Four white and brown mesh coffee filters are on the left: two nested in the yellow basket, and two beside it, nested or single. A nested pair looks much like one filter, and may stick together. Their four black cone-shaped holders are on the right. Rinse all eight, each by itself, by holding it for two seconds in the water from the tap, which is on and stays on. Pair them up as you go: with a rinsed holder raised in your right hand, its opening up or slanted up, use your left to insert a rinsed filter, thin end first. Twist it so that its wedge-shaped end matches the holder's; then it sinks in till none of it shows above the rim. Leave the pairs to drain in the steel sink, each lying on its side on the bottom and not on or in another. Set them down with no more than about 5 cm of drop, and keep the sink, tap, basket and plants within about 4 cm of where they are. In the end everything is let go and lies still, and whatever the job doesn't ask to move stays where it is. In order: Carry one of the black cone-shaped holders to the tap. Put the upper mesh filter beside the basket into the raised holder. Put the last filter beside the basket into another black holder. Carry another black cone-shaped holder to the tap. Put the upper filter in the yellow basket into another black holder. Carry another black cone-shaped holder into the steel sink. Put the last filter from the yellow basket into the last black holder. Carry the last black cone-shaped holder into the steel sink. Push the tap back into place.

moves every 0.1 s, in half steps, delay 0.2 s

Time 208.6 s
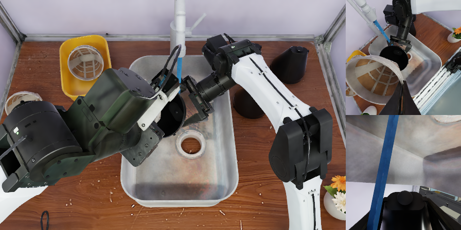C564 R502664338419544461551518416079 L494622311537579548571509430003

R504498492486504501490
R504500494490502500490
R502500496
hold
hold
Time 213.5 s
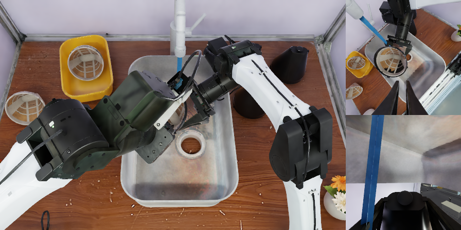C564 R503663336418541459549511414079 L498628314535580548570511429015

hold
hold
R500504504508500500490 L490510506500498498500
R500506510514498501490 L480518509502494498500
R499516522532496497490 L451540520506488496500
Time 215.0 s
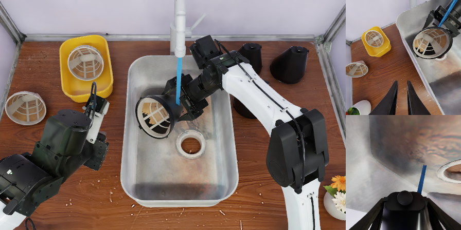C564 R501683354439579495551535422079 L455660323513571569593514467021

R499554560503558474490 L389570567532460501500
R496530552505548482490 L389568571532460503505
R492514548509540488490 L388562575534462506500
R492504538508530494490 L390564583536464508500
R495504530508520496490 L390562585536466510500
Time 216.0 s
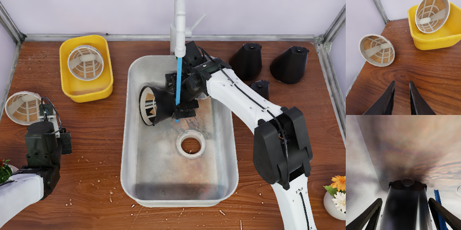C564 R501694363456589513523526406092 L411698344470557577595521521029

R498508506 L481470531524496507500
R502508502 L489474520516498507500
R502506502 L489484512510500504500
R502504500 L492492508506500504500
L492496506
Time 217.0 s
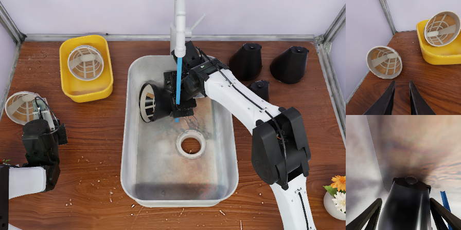C564 R500694364456589516523528407093 L407694350466544583594522527029

L502506498
L502504498
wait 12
R500494496498498504500 L496508506
R498488492498496508500 L491512516
R493462484497490520500 L480522537500500500500
R485438473498484534500 L469520563506498502500
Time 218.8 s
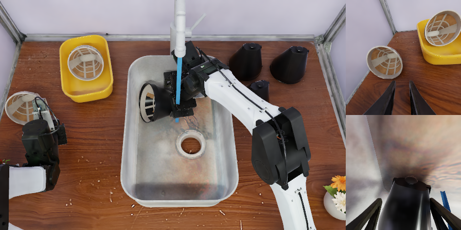C564 R500694364456588516523528407093 L407696349466546582594522526029

R479386469500478550500 L469510575510498502500
R475340467501472562500 L473504573512500503500
R475302477505470566500 L479494557512500503500
R481288479507468566500 L482492547512502503500
R503290488505472556500 L487490531510502502500
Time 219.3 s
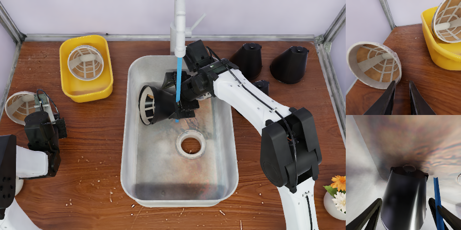C564 R498683360435576506525528407093 L402704359465547581594522527029

R520292491506476550500 L489488524508500502500
R556314495502484538500 L493486518508500502500
R584346494499492528500 L495484516508500502500
R617404491491502516500 L495486514506500502500
R635450490484510509500 L495488514506500502500
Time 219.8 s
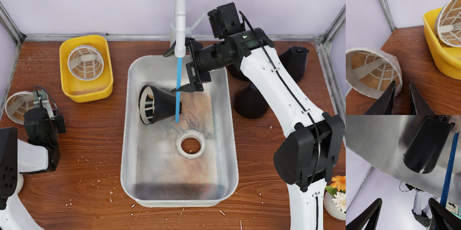C564 R505649364416555504523541412093 L401704362465546582594522528029

R643494491478516505500 L495490512506500500471
R645502489478518507500 L496494508504500500471
R639510488480518509500 L498498502502500500489
R635512492484520509500 L500510494
R626522496485520511500 L503500488
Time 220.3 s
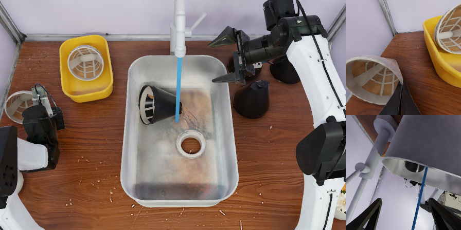C564 R535652368417555508507526404093 L400701364464542583593523528003

R622530498485520513500 L505492480
R618540499485518515500 L512468461
R616556501481518515500 L519446441
R610580501477518517500 L523422431
R606592497473518519500 L525412429
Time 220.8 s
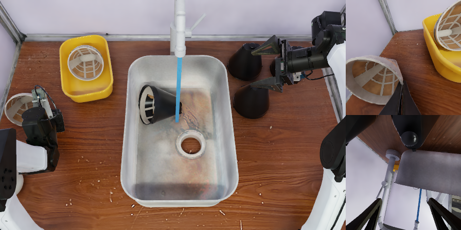C564 R566664371417553519487515402093 L401698358465544583593523528003

R586578492477514519500 L523432435
R569560489481510519500 L521456439494498500498
R537526490489506516500 L514488457490498500498
R514500493495502512500 L509508468488498499498
R500480494502500510500 L505516478490496500498
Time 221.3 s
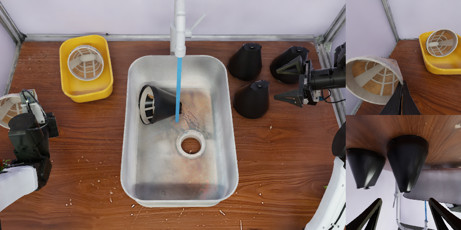C564 R583682371416551520477499403093 L404683350466540585594521528003

R494476496502500510500 L505512484494496500498
R492476496502500510500 L505504488
R492476496500500508500 L502500490
R492478496500500508500 L502498492
R492478496500500508500 L500494494
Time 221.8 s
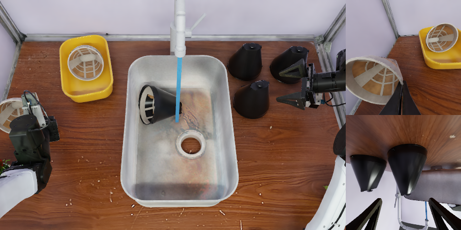C564 R584682371416550520476499403093 L405686348465544583593522528003

R494480496500500506500 L500492498
R496482498 L500496500
R498486498
R500490500
R500494500
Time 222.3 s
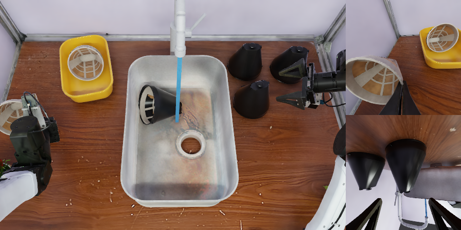C564 R583680371414547520476497403093 L405685347464543583593522529003

R500496500
hold
hold
R492504500 L508488500498504500498
R482510501 L518478499498508502498
R462526502504500500500 L540444498498516508498
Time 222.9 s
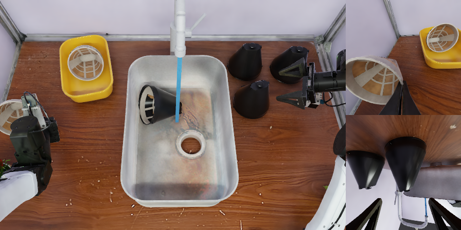C564 R583680371414547520476497403093 L405685347464544583593523529003

R442534507 L560416501499524512498
R431532515506500500500 L582390500499532516498
R433526525508502500500 L592380496495536520498
R453516528510504500500 L601392485489542522498
R467510526508506498500 L605406477485544523498
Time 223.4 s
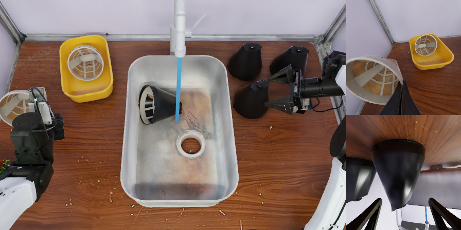C564 R572688370413546517478495403093 L421665347478538590595527511003

R481502523508504498500 L612426469481548525498
R487498517506504498500 L620438465479552525498
R491496512506502500500 L630450462477558525498
R494496506 L636456460477560523498
R494494504 L644472459475562519498
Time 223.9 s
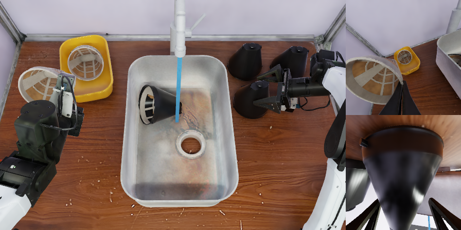C564 R569690372414546520476498403093 L447647343504542591590539478003

R494496502 L648488461473564517498
R494496500502500500460 L652508467467560513498
R494494500502500500460 L653514471464558508498
R496494502502500500460 L657512481462552502498
R496496502500500498460 L657510487460548498498
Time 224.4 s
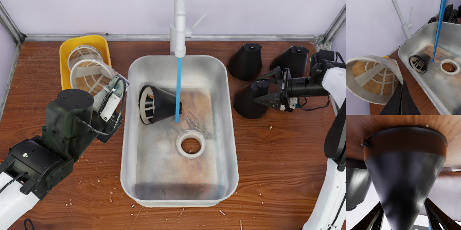C564 R568690373414546521476499403072 L478645337533558575570538440003

R500488498500500498460 L646508495458538496498
R500480496500500498460 L638506498456532494498
R503452488 L604504497462522494498
R501430478 L574504493468514495498
R501408470 L537506486478508497498
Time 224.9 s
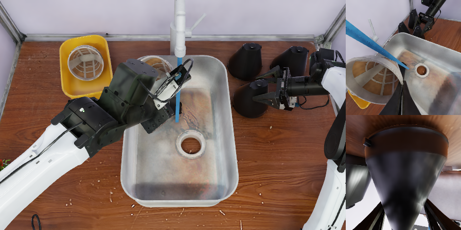C564 R568687372414546521476500403072 L505645340548570553556523420003

R503396468 L519502487484506497498
R505408472 L508502490490504498498
R507424476 L508500494492504498498
R509458482 L508498498494504498498
R509484488 L508498500
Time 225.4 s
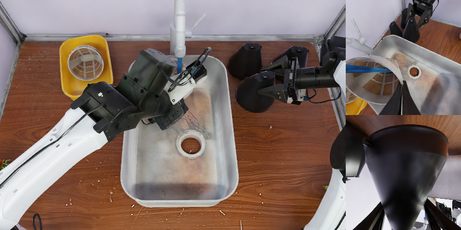C564 R567669368414546522476501403072 L509646338549574546554516418003

R508496494 L506498500
R508498498
R510498500
R510498502
R508500502
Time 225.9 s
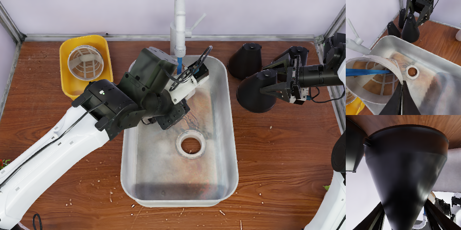C564 R566666366413546520477498403072 L510646337551574543553513416003

R508504502
R508506500
R506508502
R504508502
R502508502
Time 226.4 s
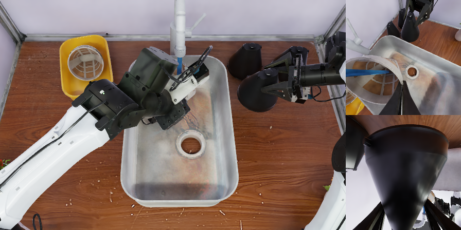C564 R567665366413546521477499403072 L510646337551574543553513416003

R500508502
R500508502
R500508502
R500508500
R500506500
R500506500
hold
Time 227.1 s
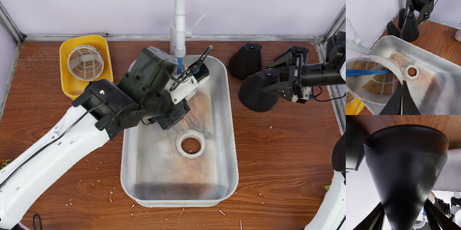C564 R567666366414546521476499403072 L510646337551574543553513416003

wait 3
R500496498506498498490
R500490496514496497490
R500478492531490489490
R501464486545484482490
R499440478565478475490
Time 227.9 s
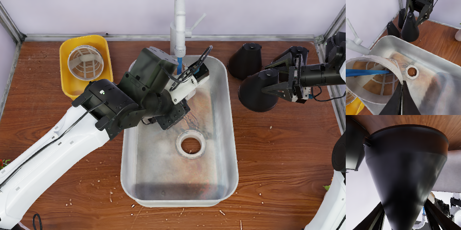C564 R567667366414547520479504402072 L510646337551574543553513416003

R495420474579472470490
R491414470588468466490
R489420471590466464490
R485434469588466464490
R481440469588466462490
